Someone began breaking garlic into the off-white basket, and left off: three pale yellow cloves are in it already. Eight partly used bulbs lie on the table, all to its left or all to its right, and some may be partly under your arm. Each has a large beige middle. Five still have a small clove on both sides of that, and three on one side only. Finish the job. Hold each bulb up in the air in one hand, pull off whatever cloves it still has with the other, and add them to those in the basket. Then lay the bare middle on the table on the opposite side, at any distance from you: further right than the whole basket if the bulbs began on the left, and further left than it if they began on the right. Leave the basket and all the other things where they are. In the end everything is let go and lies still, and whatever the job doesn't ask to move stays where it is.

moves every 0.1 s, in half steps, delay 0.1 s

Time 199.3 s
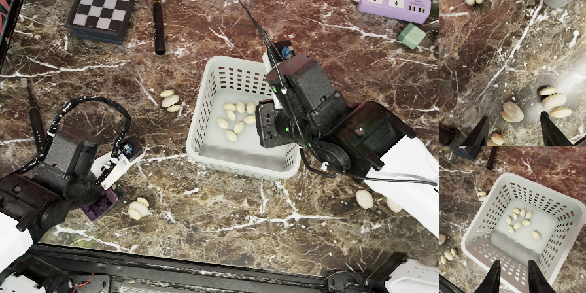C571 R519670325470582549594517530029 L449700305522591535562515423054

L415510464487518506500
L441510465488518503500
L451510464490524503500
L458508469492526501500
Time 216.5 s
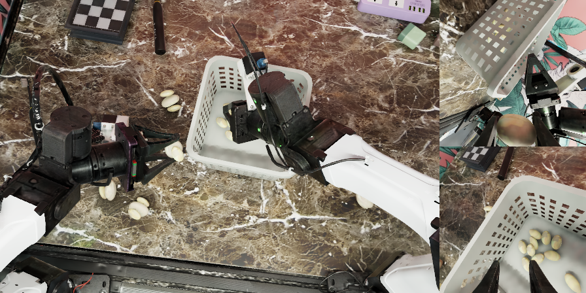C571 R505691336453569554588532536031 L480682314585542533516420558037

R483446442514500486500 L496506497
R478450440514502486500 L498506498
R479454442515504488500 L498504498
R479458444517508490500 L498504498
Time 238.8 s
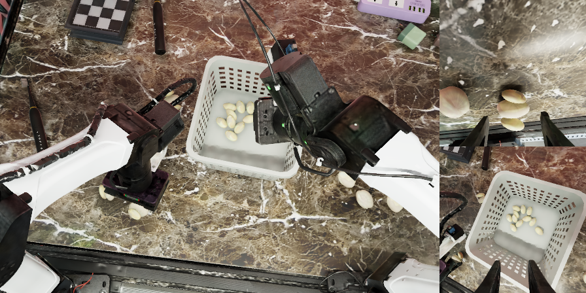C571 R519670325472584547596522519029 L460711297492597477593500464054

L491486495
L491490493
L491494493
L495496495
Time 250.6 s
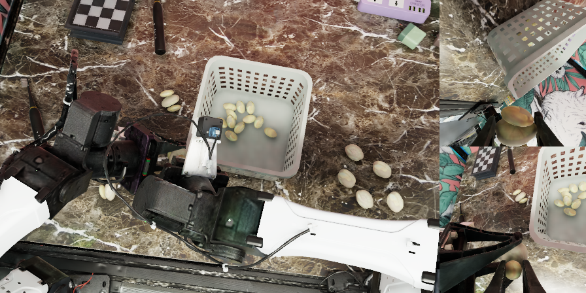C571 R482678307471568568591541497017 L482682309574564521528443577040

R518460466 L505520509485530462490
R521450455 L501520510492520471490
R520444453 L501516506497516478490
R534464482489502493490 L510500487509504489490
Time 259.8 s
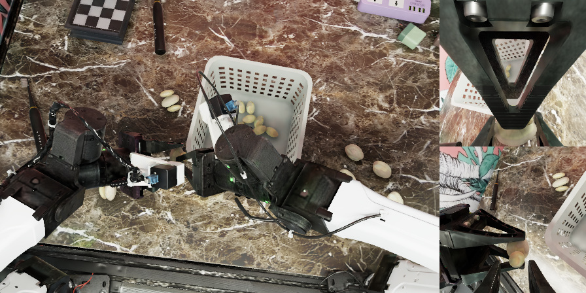C571 R485677307430561537571560536029 L482681310581551528498550413040

R489520505
R494522503
R494520503
R494520503
R494520503
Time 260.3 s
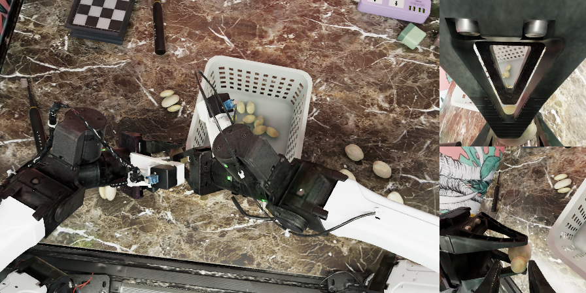C571 R484678307429560537571561536029 L482682310581551528498550413040

R496518500
R498512500
R502510498
R504510498
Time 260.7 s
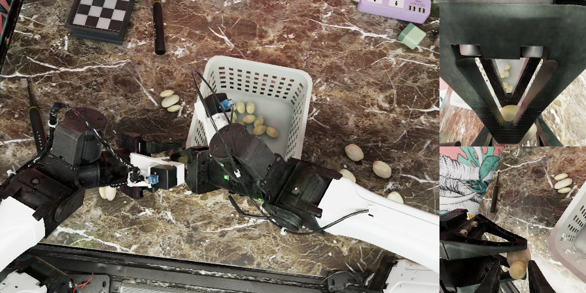C571 R483679308429560537571561535029 L482682310581552528498550413040

R504510498 L502496500
R504508498
R504508498
R504508498
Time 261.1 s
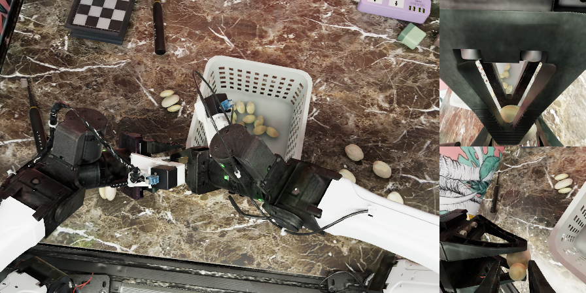C571 R483679308429560537571561535029 L482682310581552528498550413040

R504506498
R504506498
R502504500
R502504498
R502504498
R502504500
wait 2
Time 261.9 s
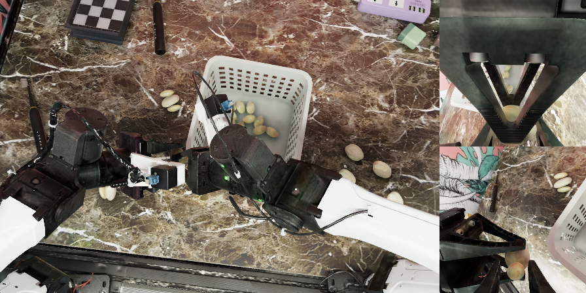C571 R483680308430560537571561535029 L482682310581551528498550413040

hold
hold
hold
hold
R500498500500500500471
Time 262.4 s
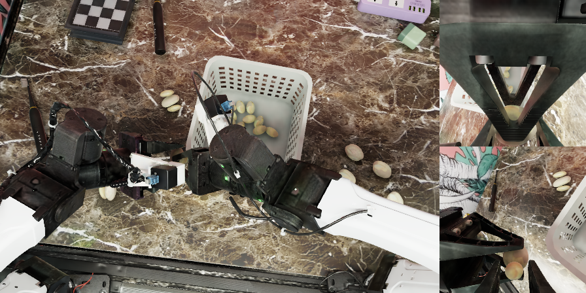C571 R483680308430561537571561535029 L482681310581551528498550413040

R500498500500500500471
R498496500500500500485
R498496500500500500485
R500496500500500500485
R507490495 L499504504500508486490
R515480490 L497508506501516472490
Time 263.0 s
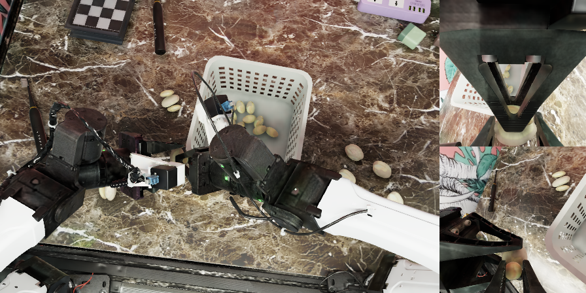C571 R483680308430561537572561535017 L482681310581551528498550413040

R526468483 L497508504501524458490
R537456477 L495510509502528455490
R545446472 L493510511502518468490
R547442472 L497502504503514475490
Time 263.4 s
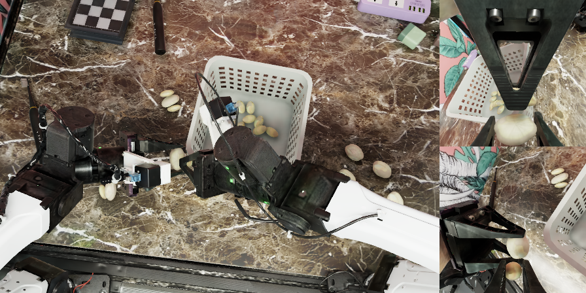C571 R486678305430562536572561535017 L481684311592536519499548412040

R549464502507504491490 L505484495508514483490
R552482532513508478490 L505486495505510489490
R548498563519508473490 L500498498500504496490
R543504585523508473490 L498506500
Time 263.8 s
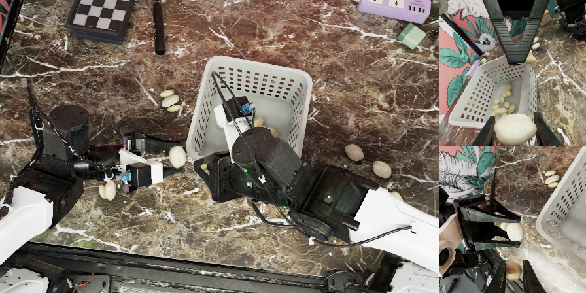C571 R492673305433564537574557535017 L482682311595527515499552414040

R536516592523506473490 L498510500
R532520593523504473490 L498510500
R528514591523502473490 L496508500
R526506596525502475490 L498506500
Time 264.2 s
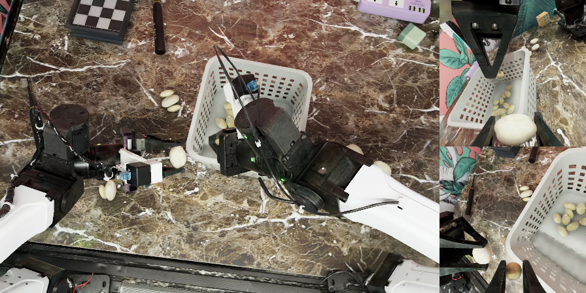C571 R498679318445571544583543535017 L482683311595526514499551414040

R524506596525502477490 L515506488492496503490
R524510596523502475490 L533506476487492506490
R522510598525502477490 L545504470485486508490
R518516595525502477490 L557498469487480508490
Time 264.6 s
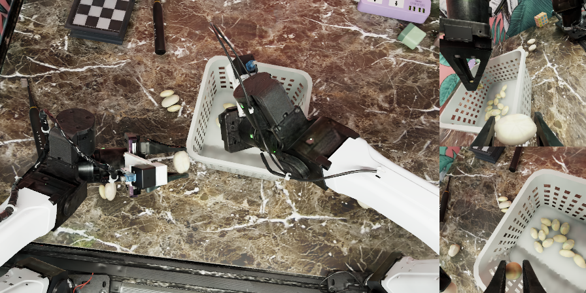C571 R503685330455575549589529536017 L485684308595529512497546411040

R515524589525504477490 L559498474487472508490
R515530585525504475490 L564500478485468508490
R510540577525504475490 L565502486485464508490
R509546569525504477490 L566502496487462506490
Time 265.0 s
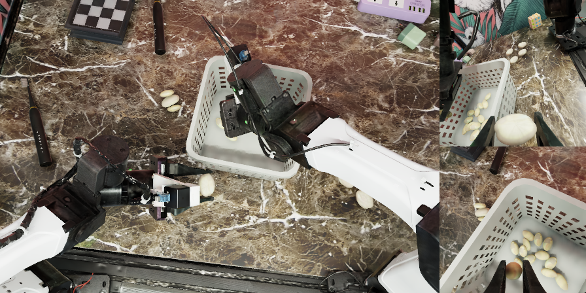C571 R505694341466578553592515537017 L496686298593535512498538407040

R506550564525504477490 L569502502488462503490
R504548552522504483490 L574502509488460503490
R503550540517504490490 L580492514492460499490
R504550530513504494490 L585482518494460497490
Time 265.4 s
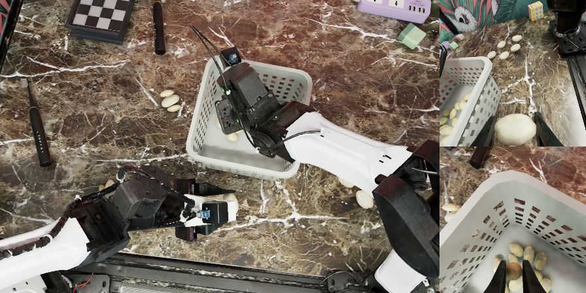C571 R506705347475577558593502537017 L507692291588544517504528404040

R503542524512504499490 L585486520493462495490
R504534520510502499490 L587490519493462495490
R502522520510502501490 L585494518493464493490
R504510518510502501490 L587496515493464493490
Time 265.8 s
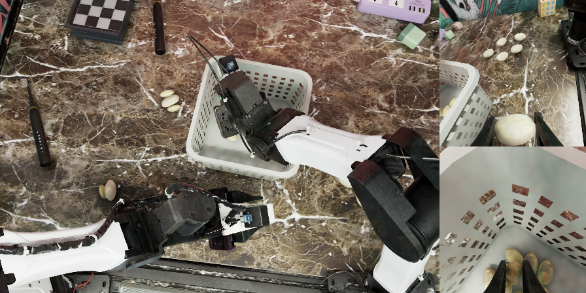C571 R505713349476577560593500537017 L520696289584550524515522403040

R506504515508502499490 L589496515493464493490
R509502511506502497490 L589494515493464493490
R509500511506502497514 L589496521493466493490
R509502511506502497514 L586502526491466495490
